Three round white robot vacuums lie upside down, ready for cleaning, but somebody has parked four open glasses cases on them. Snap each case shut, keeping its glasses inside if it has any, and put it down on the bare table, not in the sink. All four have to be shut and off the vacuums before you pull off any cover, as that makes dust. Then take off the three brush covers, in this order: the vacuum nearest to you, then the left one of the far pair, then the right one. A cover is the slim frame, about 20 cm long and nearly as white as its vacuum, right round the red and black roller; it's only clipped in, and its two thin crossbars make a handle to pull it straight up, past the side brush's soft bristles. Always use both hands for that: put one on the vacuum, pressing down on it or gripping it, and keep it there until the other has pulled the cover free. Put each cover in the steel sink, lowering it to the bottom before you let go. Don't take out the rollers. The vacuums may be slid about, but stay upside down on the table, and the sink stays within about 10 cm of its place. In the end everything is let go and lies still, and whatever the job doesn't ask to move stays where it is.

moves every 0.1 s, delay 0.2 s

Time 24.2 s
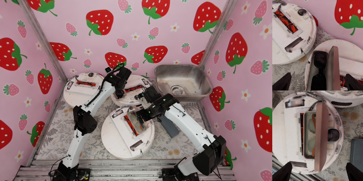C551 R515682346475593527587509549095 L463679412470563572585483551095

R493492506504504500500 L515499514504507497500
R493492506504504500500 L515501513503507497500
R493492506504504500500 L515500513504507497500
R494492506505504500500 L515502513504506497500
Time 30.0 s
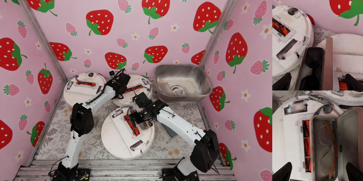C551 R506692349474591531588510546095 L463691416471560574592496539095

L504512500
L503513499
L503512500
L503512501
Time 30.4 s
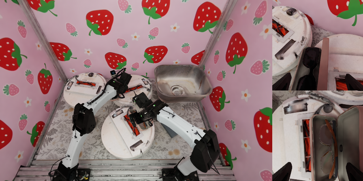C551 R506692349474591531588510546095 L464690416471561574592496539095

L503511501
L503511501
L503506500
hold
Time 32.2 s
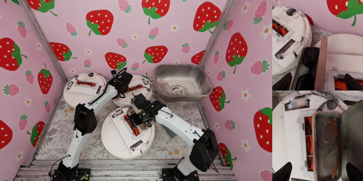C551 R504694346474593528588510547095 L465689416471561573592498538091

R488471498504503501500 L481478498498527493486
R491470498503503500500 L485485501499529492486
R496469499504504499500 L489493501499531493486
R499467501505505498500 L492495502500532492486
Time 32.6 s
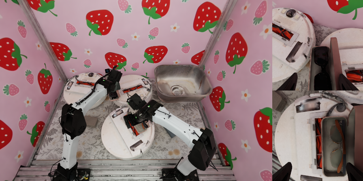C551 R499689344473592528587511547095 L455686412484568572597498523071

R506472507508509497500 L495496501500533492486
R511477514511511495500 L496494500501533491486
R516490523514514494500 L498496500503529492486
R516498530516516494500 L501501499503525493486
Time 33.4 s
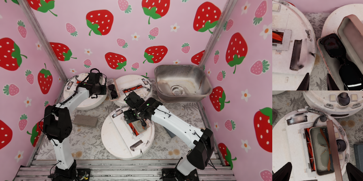C551 R503683350487589545594497534095 L443698411519575563598489484028

R509495534518513499500 L507499507508506496488
R505493524514510500500 L506499508507505496491
R503492516510506500500 L506501507506504497493
R502491512507505501500 L505503506505504497495
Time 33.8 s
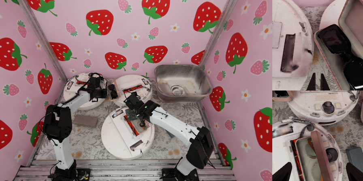C551 R507686358497582556597488523095 L444704410522575563597489480007

R501493509506504501500 L505501505504504497500
R501493508505504501500 L505503504504504497500
R501494507505504501500 L505504504503504497500
R501495506504503501500 L505507503502504498500
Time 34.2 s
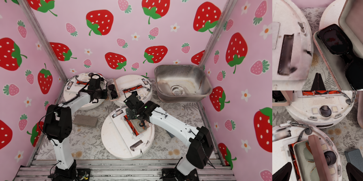C551 R507686360498580560597487520095 L444705410522573565597489479000

R501496504503502500500 L505507504502504498500
R500498502 L505509504502504498500
L505509503501504498500
L504508502501504498500
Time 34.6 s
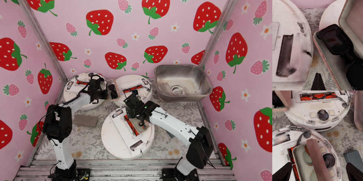C551 R508684362500578563598487517095 L444706411523572566597488479000

L505505502501504498500
L505503502501504498500
L504502502501504498500
L504502503501503498500
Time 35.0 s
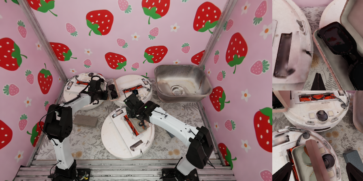C551 R508684362500578563598487516095 L444708411523572566597489479000

L504503502501503498500
L502503501
L501502500
hold
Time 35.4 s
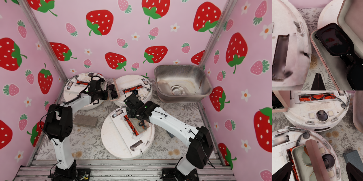C551 R508684362500578563598487516095 L445708411525571566596487476000

hold
hold
hold
R497513499 L503497501
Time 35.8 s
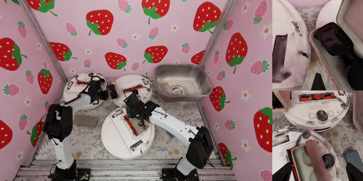C551 R508684362500578563598487516095 L446709411527571566596487475000

R495527499 L507494502
R491529497 L511493504
R486523495 L513492505
R480510494 L515492506
R481505492 L516494504
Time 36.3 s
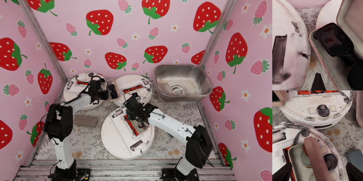C551 R507691361501579562598485516095 L446709412527571566596487475000

R483505492 L515495504
R483505492 L515495504
R483505492 L516495504
R482504492 L517494504
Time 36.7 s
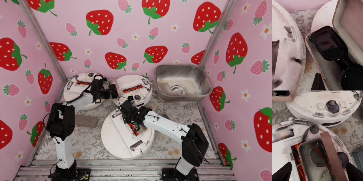C551 R501694359500579562597486518095 L450708414527570566596487474000

R482503493502501502500 L513495502
R482503493502501503500 L510494501
R482502493502502503500 L503486499499498499514
R482500494502502502500 L498476498500498499506
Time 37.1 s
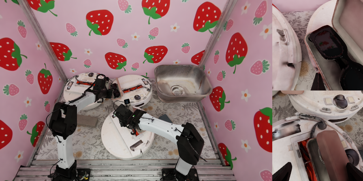C551 R496698355501579561597485518095 L453708415527571566596487475000

R487497497502502502500 L499462498500498499508
R493495499502502501500 L502447499
R499494501 L504448498502498498500
R505486502500497502500 L504442497503497498510
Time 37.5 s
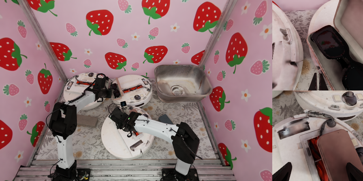C551 R491700353500579561598487518095 L452706415525572565596488476008

R509479502497492504500 L503441493501497498509
R518478499494486506500 L508443499501496499522
R524478494492482509500 L514446503502496498518
R528485488491479510500 L521465508501495499532
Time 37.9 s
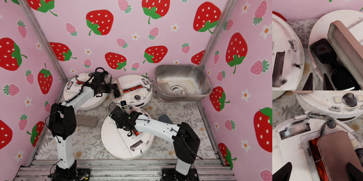C551 R492698354497580561597489520095 L453693417525571566596487477023

R523493484490477509500 L524490511497495500522
R511497486492481507500 L517509507494495502512
R506498486493482507500 L513513505494495502522
R504498486494483507500 L510505504496495501522
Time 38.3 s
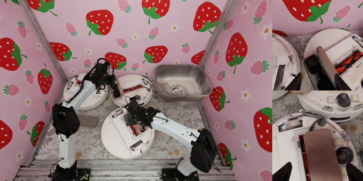C551 R503693353483583553595499532095 L461679422527565571596486477058

R507498486495484507500 L512494508499495500512
R507495489496486507500 L511491507500495500500
R502495490498489505500 L510495503499496501516
R498496490498491504500 L508499501498496501516
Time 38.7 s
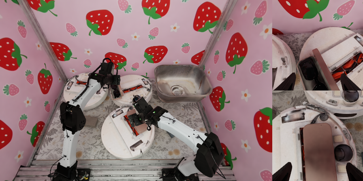C551 R506693352473585545590505543095 L465682426525567570597486479079

R497498491499494503500 L507500501498496501509
R498498492499495502500 L506500501498496501500
R499498492499496502500 L506499500498496501500
R499498493500496502500 L506499500498497501500
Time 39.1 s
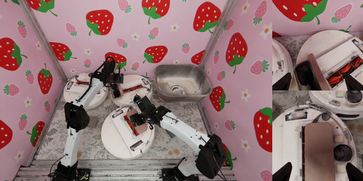C551 R506693351469585543588508547095 L468682428524567570597486481095

R499498494500497502500 L504499498498497501500
R499498496 L502500496498497501500
R499499499 L500500494498497501500
L500499495499497501500
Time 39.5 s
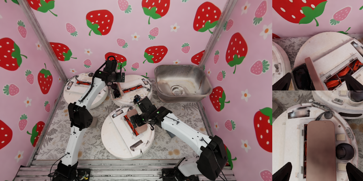C551 R506692349467585542586509550095 L470682430523567570597486481095

L500499496
L501499495
L501499496
L500498496
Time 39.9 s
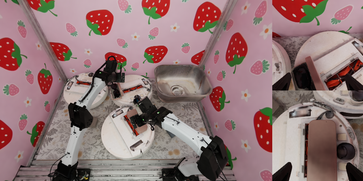C551 R506693349466585541586510550095 L469682429522568570597486482095

L499498498
L498497499
L498496500
L499496500
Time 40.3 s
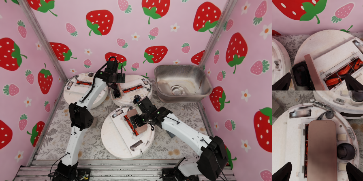C551 R505692349466585541586510550095 L470683428521569570598487484095

L499496500
L500496500
L499511498499499500500
L498526496
L498521497
L497505500503498498500
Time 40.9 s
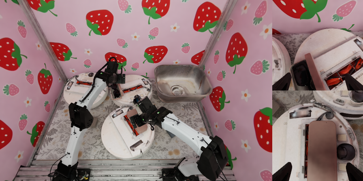C551 R505692349466584541586510550095 L469686427520571568598488485095

L498486505507497497500
L492484503507497497500
L488487500505498498500
L486489499505499498500
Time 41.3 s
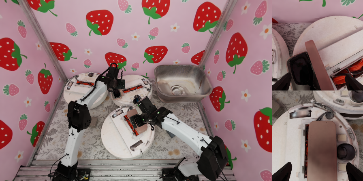C551 R505692349466584541586510550095 L468696425517575564598489486095

L482492499505499498500
L480495499504500499500
L479497499503500499500
L481498499503501499500
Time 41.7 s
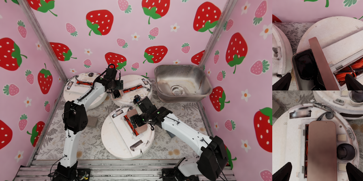C551 R505692349466584541586510550095 L465695423517573566599488488095

L482500498503502499500
L483501498503503500500
L484501498503503499500
L486500498503503499500
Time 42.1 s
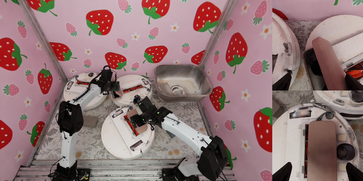C551 R505692349466584541586510550095 L457697421516573567599487490095

L486497499504503499500
L488492500506503498500
L486492499505503499500
L491492501504503499500
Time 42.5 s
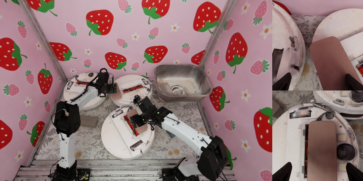C551 R505692349466584541586510550095 L452701419516574566599487490095

L495492503503503500500
L503482504502497501500
L509472505501492501500
L517471502501485503500
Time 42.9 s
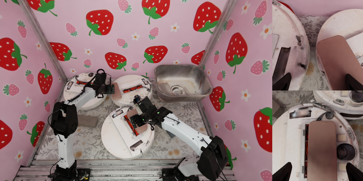C551 R505692349466584541586510550095 L449701418516573567599488490095

L523481499499482503500
L519505493495484504500
L511521491491484505500
L504522491491485505500
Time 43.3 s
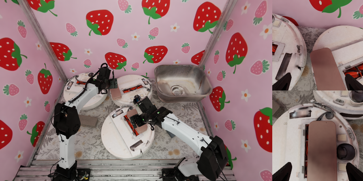C551 R505692349466584541586510550095 L456688419509568573599488500095

L500514495494485505500
L501508495496487504500
L502507495497489503500
L504509495496491503500
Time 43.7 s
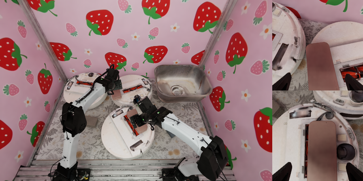C551 R505692349466584541586510550095 L460691417497573569599491513095

L504510496496491504500
L504511497496491504500
L501512496496493504500
L499513496496495503500
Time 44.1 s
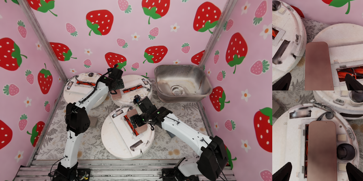C551 R505692349466584541586510550095 L462689416492573568598492520095

L496512497496497503500
L497510499497498503500
L498510501498499503500
L498510501498499503500
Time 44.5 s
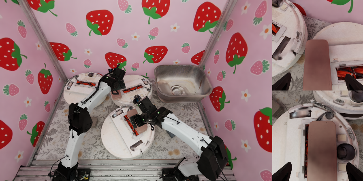C551 R505692349466584541586510550095 L463690415488574566597494525095

L498510501
L499506500
hold
L500497501
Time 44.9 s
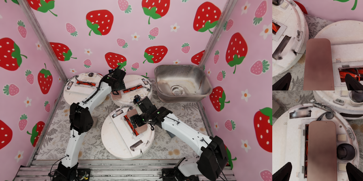C551 R505692349466584541586510550095 L462692415486575565597496526095

L500497501
hold
hold
hold
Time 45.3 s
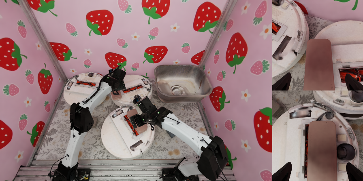C551 R505692349466584541586510550095 L462692415485574565597497526095

R503511500500501500493 L501512500500499500495
R505520500500501500493 L503521501500499500495
R505520500500501500492 L503522501
R500516502 L504519501
R496510504 L505515502502499498500
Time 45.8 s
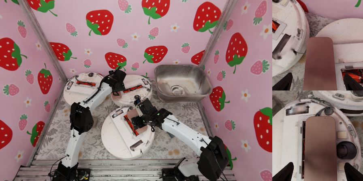C551 R507697348467585540586510550089 L462696415484575564596498527091

R494510504 L504515501
R495509503 L504510501503500498500
R494508503 L504507502503500498500
R495508503 L503503501503500498500
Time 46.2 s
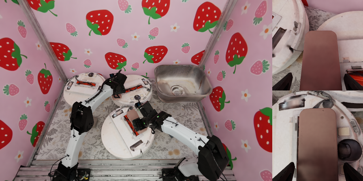C551 R508702348467585541587510549086 L462702414483576563596499527091

R495509502 L504499502504500498500
R496510502 L503501501503500498500
R496511502 L503501500503500499500
R496509502 L503497501503500498500
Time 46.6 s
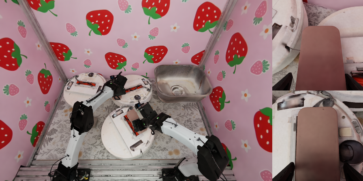C551 R508704348467585542586510549086 L462706414483576563596499527091

R496507502 L502497499
R496505502 L502497498
R497506502 L502497497
R497506501 L502497497
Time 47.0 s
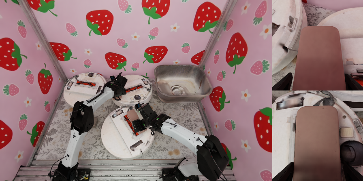C551 R507705349466584543586510549086 L463707415483575564596497528091

R498505500 L501496497
R499503500 L501496496
L501497496
L501497496
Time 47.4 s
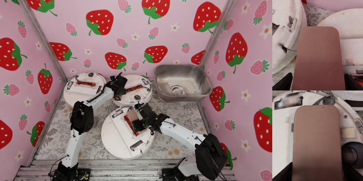C551 R507706349466584542587510549086 L463707415484574565596496528091

L501497498
L501497499
L501497499
L501497499
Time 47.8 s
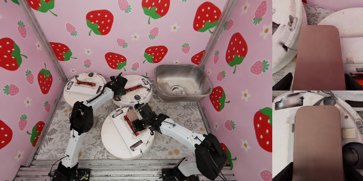C551 R507706349466584542587510549086 L463707414484575565596497528091

L500497500
L500497500
L501497501
L500497502
L500498502
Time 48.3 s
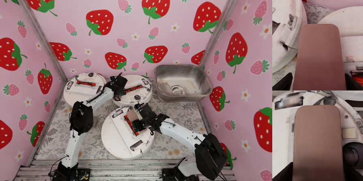C551 R507706349466584542587510549086 L463707414484575564596497528091

L500497502
L500497502
R500500500500500499493 L500497502501500500493
R500500500499500499493 L500498502501500500493
R500500500499500500486 L500497502501500500486
R500499500500500500486 L500498502501500500486
R500498500500500500486 L501498502501500500486
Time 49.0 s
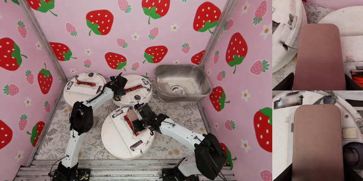C551 R507707349467585542587510549080 L463707414484575564596497528084

R500498500500500500486 L501498501501500500486
R500498500500500500493 L500499501501500500486
R500498500500500500493 L500499501501500500493
R500498500500500500493 L500499501501500500493
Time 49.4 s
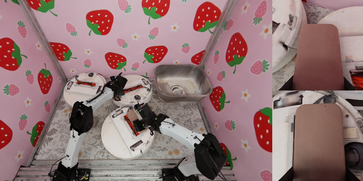C551 R507707349467585542587510549069 L463707414484575564596497528069

R500486500 L500486501501500500493
R500475500 L500474501
R507461499500501500490 L488464493501501500490
R513450500502503501490 L476463484501502500490
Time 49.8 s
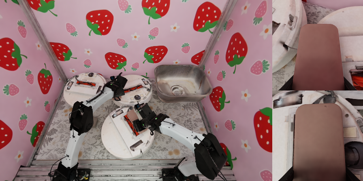C551 R507706349468586541587510549069 L463706414484575564596497527069

R524457498503505502490 L466478473499503501490
R533468496503506502490 L460488472500503501490
R539481495502506501490 L459497476502503501490
R528490496501504500490 L474502488503503500490
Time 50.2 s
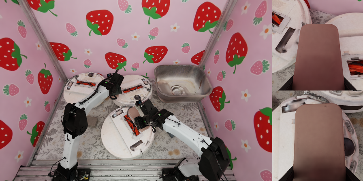C551 R509697348469586540587509548069 L459696409486575565597497525069

R526498494501502499490 L478502490503504499490
R528502493501502499490 L478501490504505498490
R534502492501503500490 L469502483504505499490
R526498495502502501490 L475498489504503499490
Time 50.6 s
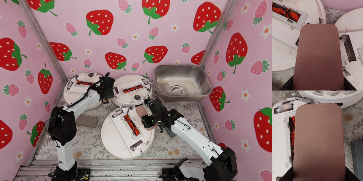C551 R521692346473586543591508540069 L447696400486576564598499522069

R523498495502501501490 L476497491505503498490
R523502495502501501490 L477499490505504498490
R529505493501502501490 L470506482504505499490
R523503495 L476504488503504499490
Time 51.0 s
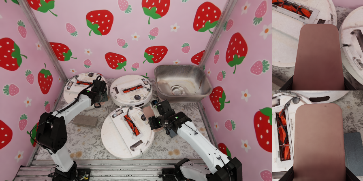C551 R531693345477586545593507535069 L437696393488575565598499519069

R521503495502500502490 L477502490504504499490
R521505495503500502490 L478502490505505499490
R526508493502500502490 L471507483504505499490
R519504496503499501490 L477505488503504499490
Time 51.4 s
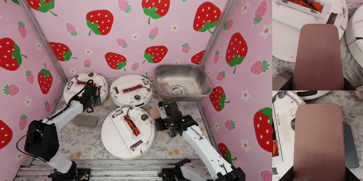C551 R541695343480587546595506529069 L427697386490575565599499517069

R518505496503499501490 L479504490504505499490
R520507496503499501490 L479505489505506499490
R525510494503501502490 L471509482504507499490
R519506497503500501490 L478506488503505499490
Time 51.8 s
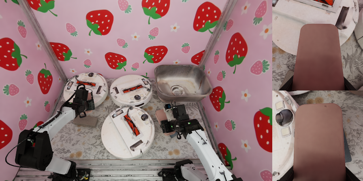C551 R550697341483587546597505525069 L418699380492575566599499514069

R516506497503499501490 L480504490504506499490
R518507498503499502490 L480506490504507499490
R525510496503500502490 L474510482504508499490
R518506498504499501490 L478508488503506500490
